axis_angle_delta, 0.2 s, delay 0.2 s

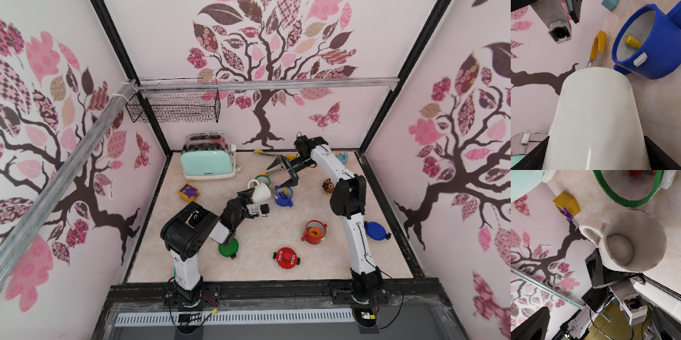R 410 -21 179, -25 86 -43, -54 -50 -68, 94. L 368 69 90, 82 -52 -24, -43 -28 -86, 75. Camera -139 68 879, 65 0 -76, -2 -100 -1

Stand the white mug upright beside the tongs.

right position: 0.0 0.1 0.2; rotation: 0.82 -0.31 0.49 0.3
left position: 0.8 -1.0 5.6; rotation: -0.54 -0.84 -0.08 11.3; gripper: 3.4
